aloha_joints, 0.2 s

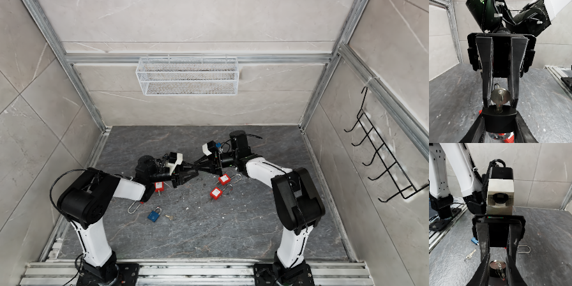R joints 22 105 65 8 -73 -31, 333 0 214, -13 98 -15, 99 14 1, 16. L joints -22 109 42 67 61 -1, 331 14 178, 14 -99 -1, -99 -14 2, 32. Camera -120 -65 880, 65 0 -76, 0 -100 0
[-0.381, 1.899, 0.737, 1.166, 1.058, -0.020, 0.34, 0.378, 1.827, 1.139, 0.148, -1.281, -0.541, 0.16]

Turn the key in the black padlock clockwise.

[-0.380, 1.887, 0.740, 1.163, 1.057, -0.019, 0.00, 0.379, 1.842, 1.150, 0.153, -1.294, -0.524, 0.01]
